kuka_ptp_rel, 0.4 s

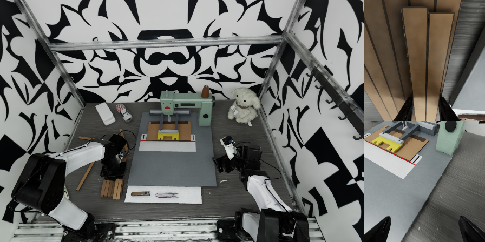R joints -8 61 22 -2 -29 -22, 295 -261 105, 71 39 -59, 48 -88 0, 89. L joints -17 93 51 -51 0 -21, 224 230 31, -9 1 -100, 5 -100 -2, 31. Camera -132 -77 875, 64 0 -77, -2 -100 -2

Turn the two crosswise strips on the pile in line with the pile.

R: GRIP(89.6)
L: PTP_REL {A1 -0.09, A2 0.22, A3 0.34, A4 0.15, A5 -0.03, A6 0.09}
L: GRIP(26.5)
